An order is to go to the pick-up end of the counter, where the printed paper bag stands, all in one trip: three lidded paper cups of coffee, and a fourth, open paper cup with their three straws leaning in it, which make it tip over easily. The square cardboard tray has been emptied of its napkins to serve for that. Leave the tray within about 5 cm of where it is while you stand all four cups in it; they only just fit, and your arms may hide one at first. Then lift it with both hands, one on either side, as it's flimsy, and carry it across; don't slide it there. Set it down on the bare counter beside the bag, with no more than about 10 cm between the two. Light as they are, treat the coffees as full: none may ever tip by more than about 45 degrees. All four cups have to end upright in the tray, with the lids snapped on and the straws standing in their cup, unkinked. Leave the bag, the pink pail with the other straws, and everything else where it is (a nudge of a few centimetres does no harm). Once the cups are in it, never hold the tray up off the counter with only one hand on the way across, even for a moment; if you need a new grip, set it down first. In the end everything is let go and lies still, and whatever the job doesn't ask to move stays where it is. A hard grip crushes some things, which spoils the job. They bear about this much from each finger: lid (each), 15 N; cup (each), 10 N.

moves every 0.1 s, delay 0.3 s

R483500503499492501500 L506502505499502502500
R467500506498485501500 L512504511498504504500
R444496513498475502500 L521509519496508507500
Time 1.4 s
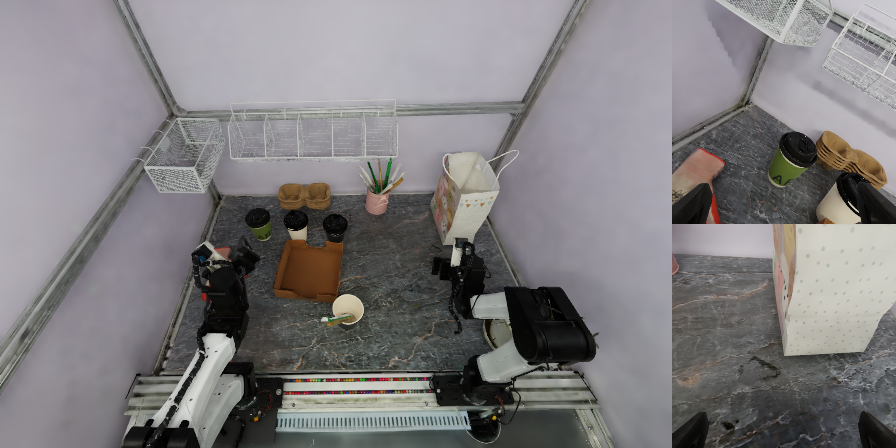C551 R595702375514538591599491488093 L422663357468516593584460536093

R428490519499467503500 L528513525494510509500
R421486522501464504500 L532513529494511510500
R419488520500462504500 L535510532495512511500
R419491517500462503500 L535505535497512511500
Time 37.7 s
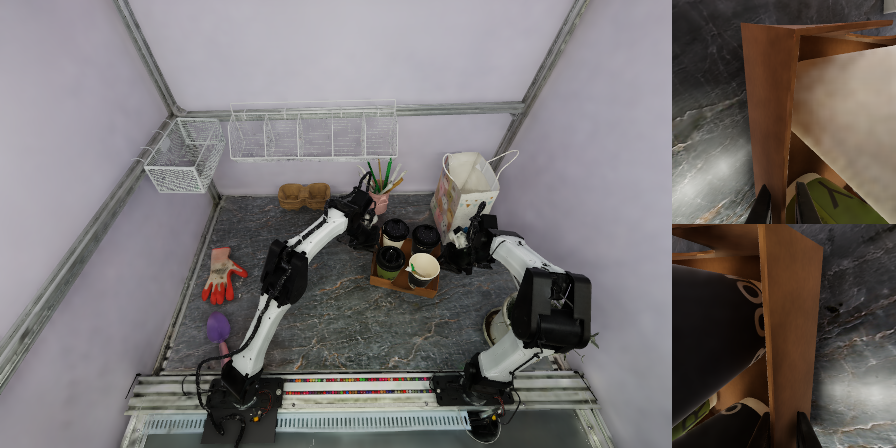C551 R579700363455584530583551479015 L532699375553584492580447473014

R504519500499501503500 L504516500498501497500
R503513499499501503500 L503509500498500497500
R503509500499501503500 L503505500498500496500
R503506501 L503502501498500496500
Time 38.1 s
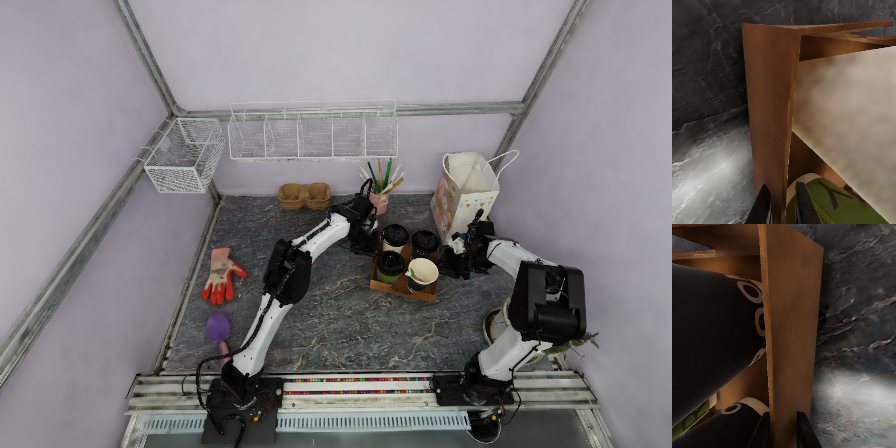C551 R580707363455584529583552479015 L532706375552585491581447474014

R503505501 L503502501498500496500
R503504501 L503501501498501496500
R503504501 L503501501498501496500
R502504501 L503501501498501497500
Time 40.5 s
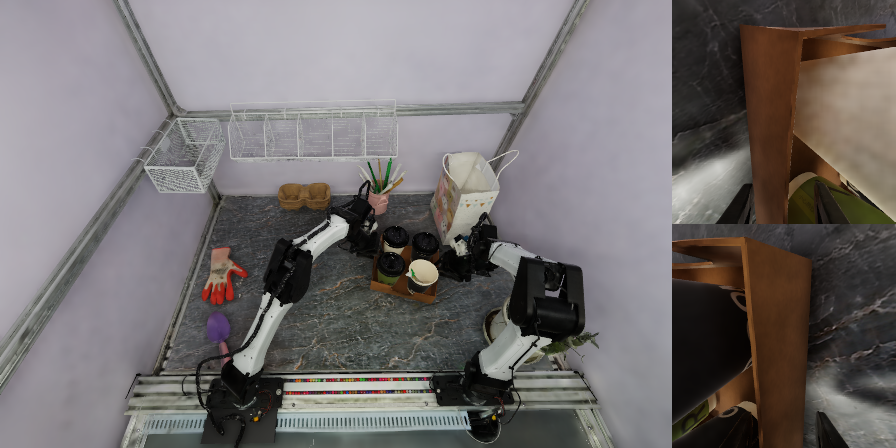C551 R582709363453583530581554477038 L533708375555583489579444475038

R508459486499497500500 L483460496
R516450489502497500500 L479446500
R521448487 L474436503503500498500
R522454491504499499540 L477433507506500496540
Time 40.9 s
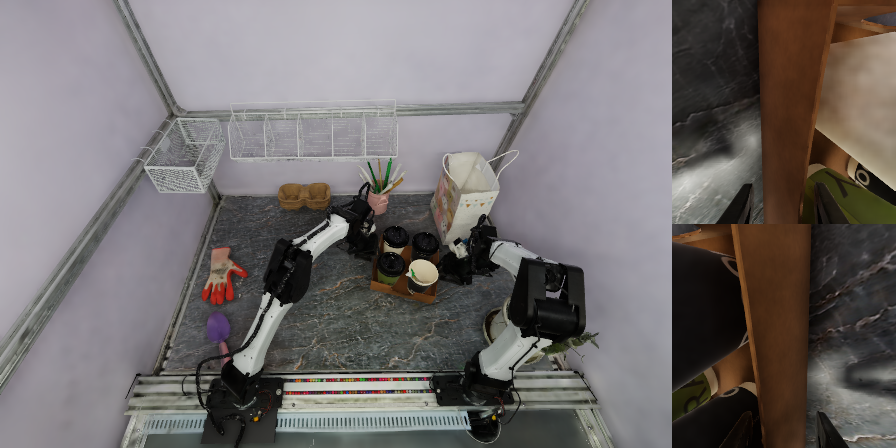C551 R581707359452584523580553474038 L530709373551585485582447477038

R519459495505499499540 L481437508507500495540
R510471496505498499535 L490454503505501496535
R504480497504498500515 L496468499503502497515
R499486497503498500508 L500477496502502497508
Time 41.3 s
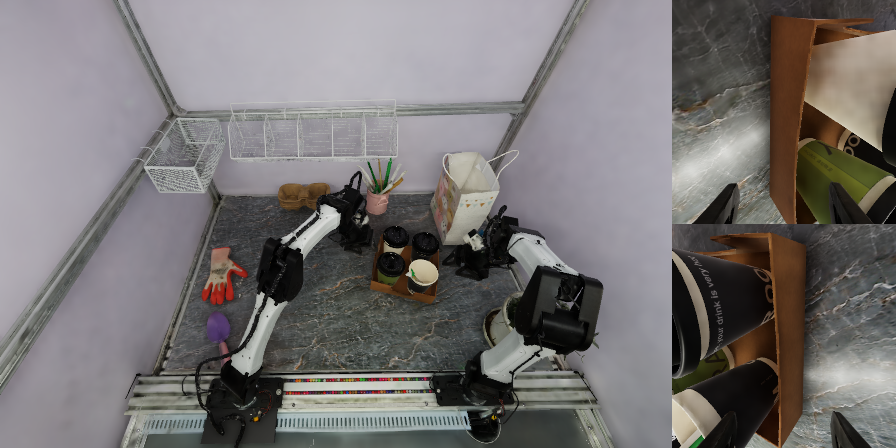C551 R589694358453584526581553474068 L523697375551585487582448478067

R499487499503499500500 L501481496502502497500
R500487500504499500500 L501482498502501497500
R500487501504499500500 L502482498502501497500
R501488502504499500500 L502482498502501497500
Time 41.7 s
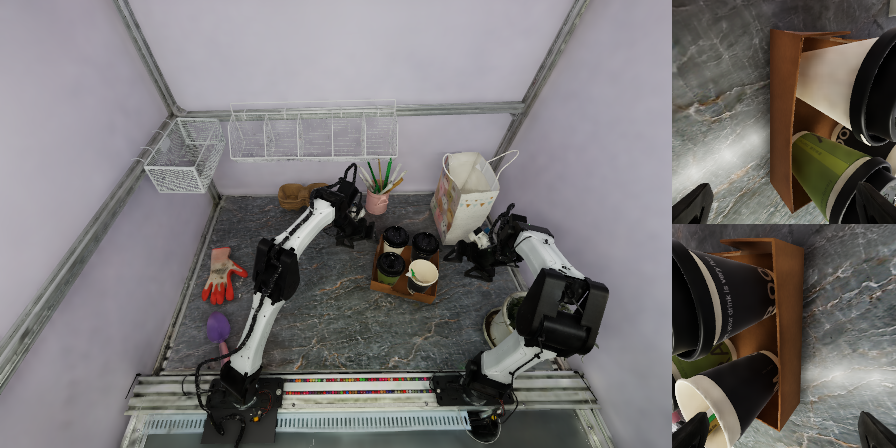C551 R590691357453584526581553475092 L520692376551585489582448477092

R501492502503500500500 L502483500503501497500
R500497501 L502486501503501497500
L501492501
hold
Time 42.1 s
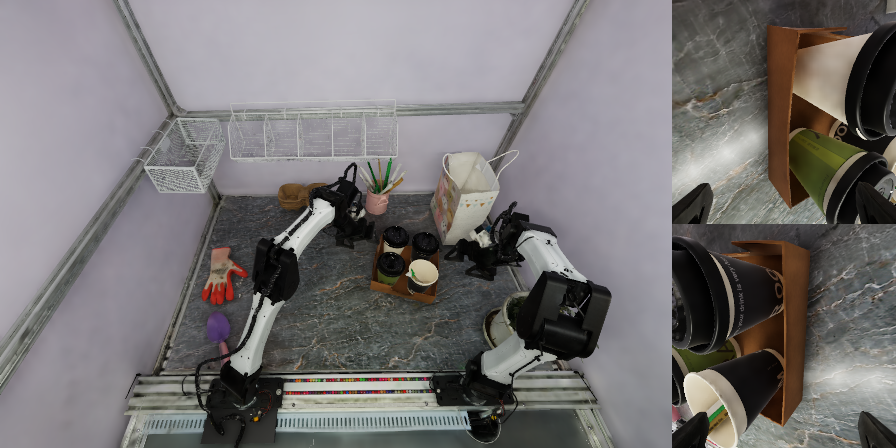C551 R590689357453584528582553477092 L521690376552585488581447477092

L500503501
L500504501
L500503501
L500504501
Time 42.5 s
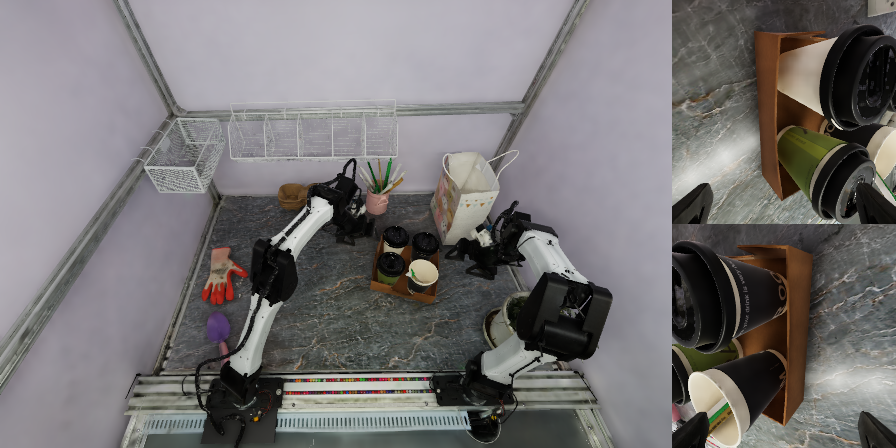C551 R590688357453583529581554478092 L521686376554584490580446475092

L500503501
L500503501
L500503500
L500504500
L500504500
L500504500
L500504499
L500504499
L499504500
L499504500
L499504499
L500503499
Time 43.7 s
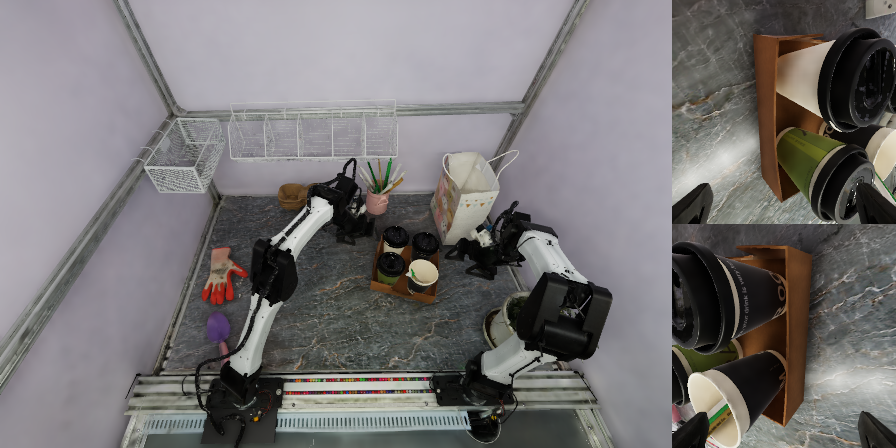C551 R590688357453583529581554478092 L521686376554584490580445474092

L500503499
L500503500
L499502500
L499502500
L500502500
L500502499
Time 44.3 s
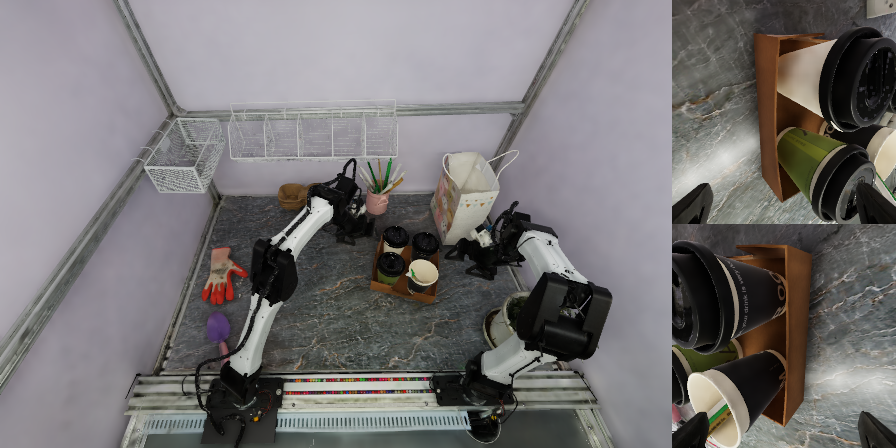C551 R590688357453583529581554477092 L521687376554584490580445474092

L500502500
L499502500
L500502500
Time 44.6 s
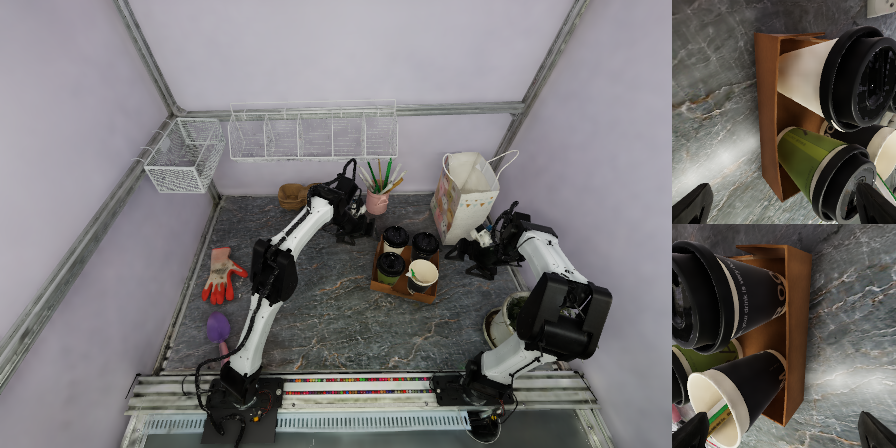C551 R590688357453583529581554477092 L521687376554584490580446474092

done
